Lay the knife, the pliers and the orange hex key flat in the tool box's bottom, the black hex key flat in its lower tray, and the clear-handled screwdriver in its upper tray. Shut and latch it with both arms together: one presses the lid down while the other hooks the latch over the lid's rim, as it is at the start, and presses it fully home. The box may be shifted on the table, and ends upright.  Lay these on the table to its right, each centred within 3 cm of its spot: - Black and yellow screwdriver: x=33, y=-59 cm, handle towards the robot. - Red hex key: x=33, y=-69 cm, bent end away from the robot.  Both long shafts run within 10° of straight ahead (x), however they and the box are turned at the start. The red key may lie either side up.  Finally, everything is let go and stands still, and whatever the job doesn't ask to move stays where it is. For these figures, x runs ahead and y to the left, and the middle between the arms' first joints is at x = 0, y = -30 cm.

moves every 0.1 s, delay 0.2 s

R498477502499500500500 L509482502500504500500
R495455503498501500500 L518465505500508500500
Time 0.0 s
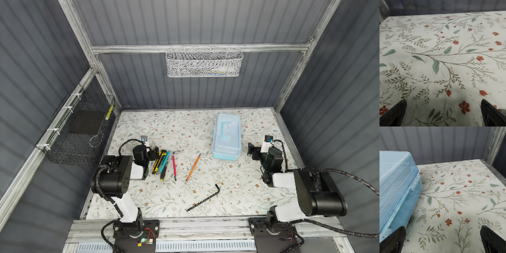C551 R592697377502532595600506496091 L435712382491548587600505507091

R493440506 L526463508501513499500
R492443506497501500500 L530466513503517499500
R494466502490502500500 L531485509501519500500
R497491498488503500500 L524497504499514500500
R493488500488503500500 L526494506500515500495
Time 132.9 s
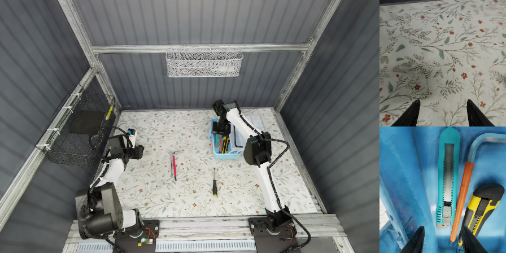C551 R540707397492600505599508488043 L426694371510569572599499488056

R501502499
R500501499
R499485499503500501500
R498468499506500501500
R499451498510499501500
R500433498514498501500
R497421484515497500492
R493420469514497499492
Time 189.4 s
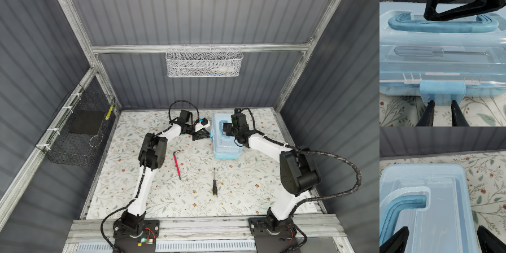C551 R559689402502563578600502496083 L527704398591541498500497400019

R491525488490497499500 L515512499
R491525488490497499500 L513512498
R491525488490497499500 L512511498
R491525488490497499500 L511511498
R491525488490497499500 L511511498
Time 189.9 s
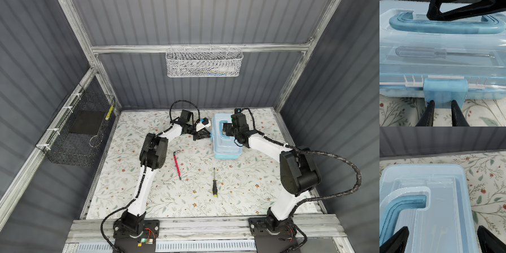C551 R559689402502563578600502496083 L528705398591542499500496400019

R491525488490497499500 L511510498
R491525488490497499500 L510510498
R491525488490497499500 L508507498
R491525488490497499500 L505503498
R491525488490497499500 L504500497
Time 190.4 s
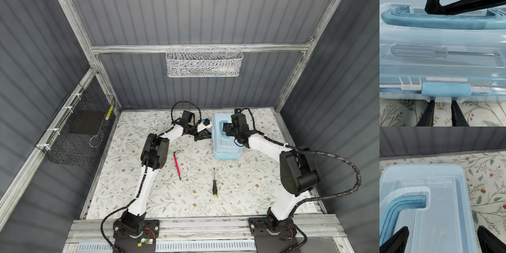C551 R559689402502563578600502495083 L530707398590543499501497400019

R491525488490497499500 L504498497
R491525488490497499500 L504498497
R491525489490497500500 L491493498
R491525488490497499500 L479487498
R495512494490497499507 L468482499500502500524
R500500499490497499507 L456477501500503500524
R500500499491497500505 L449470504500504499540
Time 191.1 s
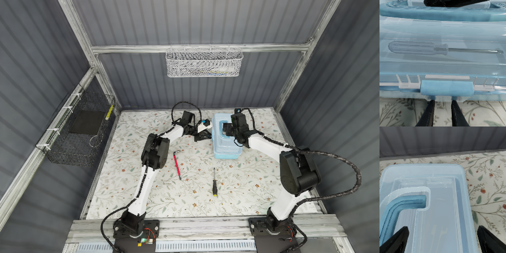C551 R559689402503563577600502495085 L530708398590544498500497400029

R500501500494497500500 L443463510501504498529
R502486501496499501500 L454468506501503498515
R502471502 L468483497498503498500
R499461494496500501495 L479500490493502499500
R495451488498501502495 L486500490494501499500
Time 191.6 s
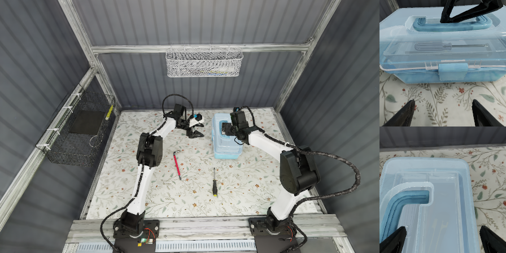C551 R558689400501570571600500499089 L517699402590544498497503400070

R495455490501501503500 L487499493495501498500
R492457481501502504490 L487498494495500498500
R491458476501504505495 L488498495496500499500
R488459470500505505492 L491498497497500499500
R492460482503506506494 L492495501
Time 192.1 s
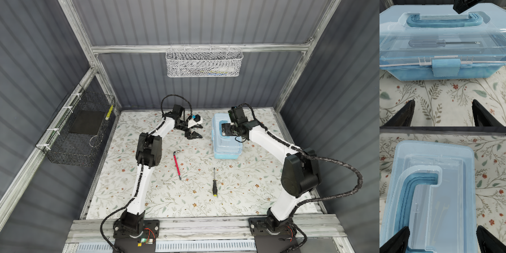C551 R554684390501580560600497503078 L516701399590544494494498400070

R495462481503508505490 L495495502
R496465478502509505490 L498495502
R492465471500508504490 L501495501
R495464481503507505495 L502495501
R496468482503508505490 L502495501
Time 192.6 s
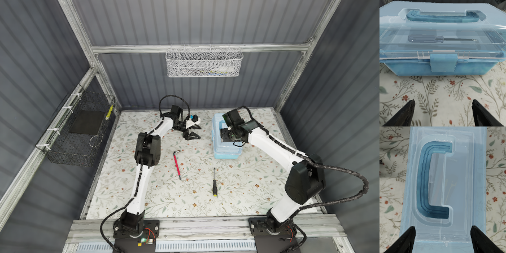C551 R549681378500586552600497504064 L513701399590543493495496400070

R496474478502509504490 L502495501
R491477471500508504494 L501496501
R494476481502507504500 L501496501
R496481482502508505495 L501496501
R495486480501509505495 L501496501
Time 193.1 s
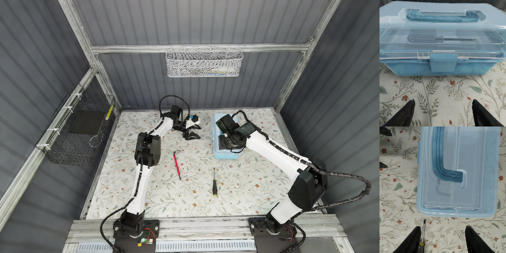C551 R544680364501590543600497504052 L513701399590543493495496400070

R490491473500508505500 L500496502
R494492481501507504500 L500496502
R496499482500508504500 L500496502
R495504481500508505500 L500497501
R490509474499507505500 L500498501
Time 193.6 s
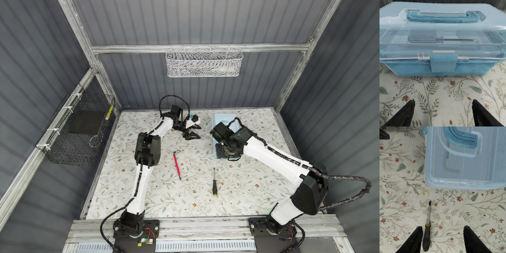C551 R540682352503593536600496502048 L513700399590543493495496400070

R491502483501507506500 L500498501
R490503486501508507500 L500498500
R490506485500508507500
R487513479498507507500
R487506488500506507500
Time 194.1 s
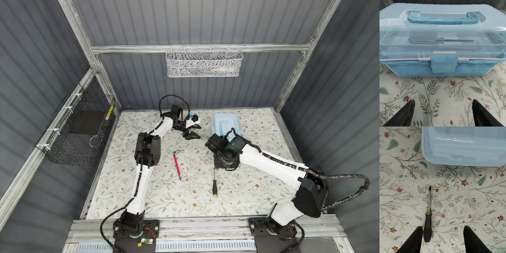C551 R538690340505596528600494501048 L514699399590543494495497400070

R485507489500507508500 L500502500
R483510487500507508500 L500503500
R483516482499507507500 L500503500
R485511488499506506500 L500502500
R485509492500507506500 L500502500
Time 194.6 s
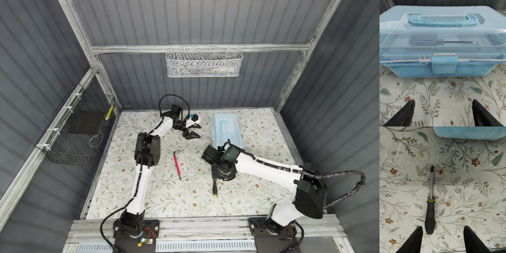C551 R535697331505597522600495500048 L514699400590543494495498400070

R486508495500507506500 L500503500
R487510493500506505500 L500503500
R488508495500506505500 L500502500
R488505498500506505500 L500502500
R489503500501506505500 L500502500
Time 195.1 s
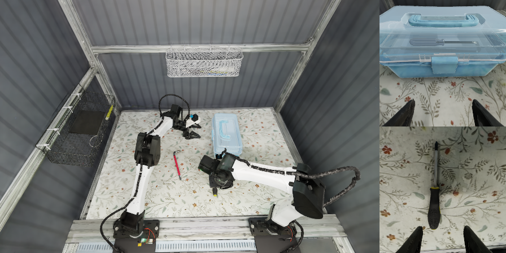C551 R532703323504598517600496499048 L514699400590543494495498400070

R490503501501505505500 L500502500
R491503501501505504500 L500502500
R491503501501505504500 L499502500
R490503501501505504500 L500502500
R492501502501505504500 L500502500
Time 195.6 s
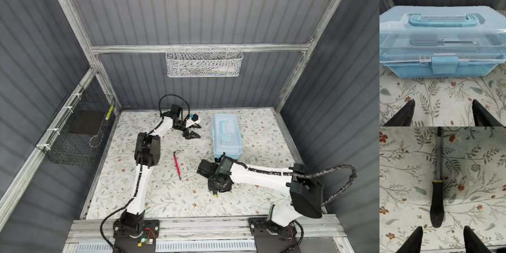C551 R531706320504599515600497498048 L514699400590543494495498400070

R493499505501505504500 L500502500
R493497506502505504500 L500502500
R494497507502504503500 L500502500
R494497507502504503500 L500502500
R494497507502504503500 L499502500
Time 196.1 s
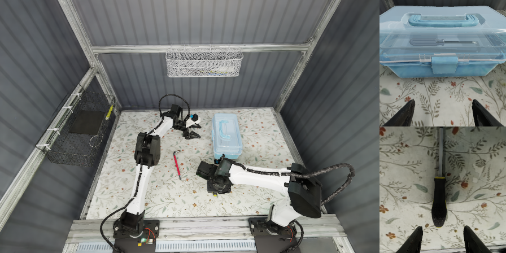C551 R530708319503599514600497498048 L514699400590543494495498400070

R495496507502504503500
R496496506502503502500
R496496505502502502500
R496496504
R497497504
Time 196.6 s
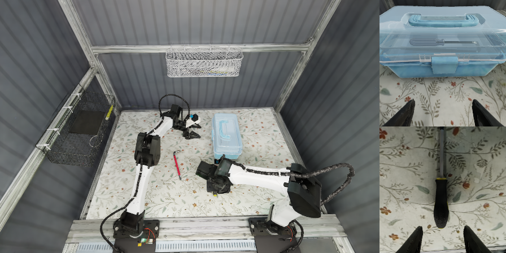C551 R529708319502599514600499495048 L514699400590543494495498400070

R499497503
R500499502
hold
hold
hold
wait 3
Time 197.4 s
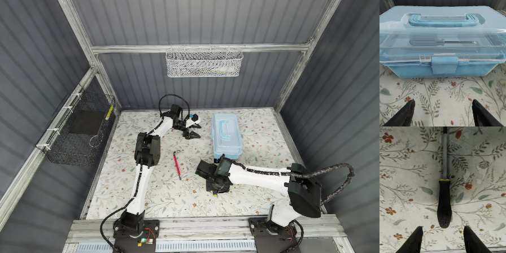C551 R528707320501599515600500494048 L514699400590543494495498400070

hold
hold
R500509500
R501517501
R502523500
R504521499
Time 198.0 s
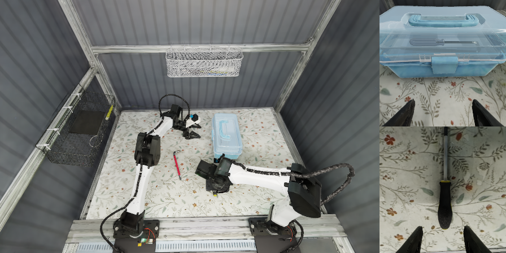C551 R528707321500599516600501494048 L514699400590543494495498400070

R504519499
R503516500
R504517499
R505517499
R505516499
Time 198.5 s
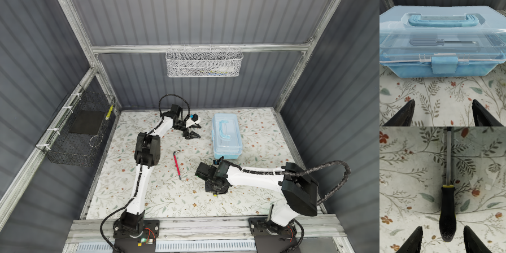C551 R527713321499599517600502494048 L514699400590543494495498400070

R505515499
R505515498
R506513498
R506511497
R506508497
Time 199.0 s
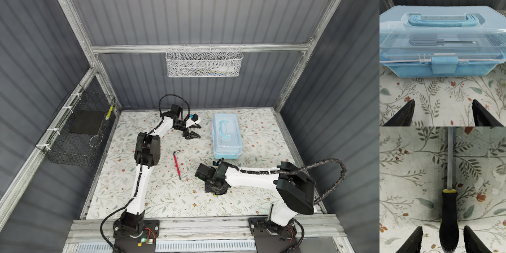C551 R527716322499599517600502493048 L514699400590543494495497400070

R506507497
R507507497498500497500
R507507497498500497500
R506506497498500497500
R505504497
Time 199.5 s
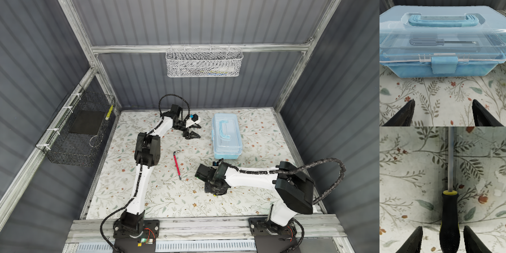C551 R527717322499599517600502493048 L514699400590543494495497400070

R503502498
R502501498
hold
hold
R501500499500500500460
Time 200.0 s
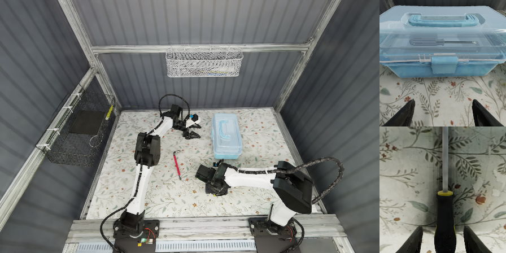C551 R528719321501599516600500493048 L514699400590543494495497400070

R500500499500500500460
R500500500500500500472
R500500500500500500476
R500500500500500501476
R499500500500500501476
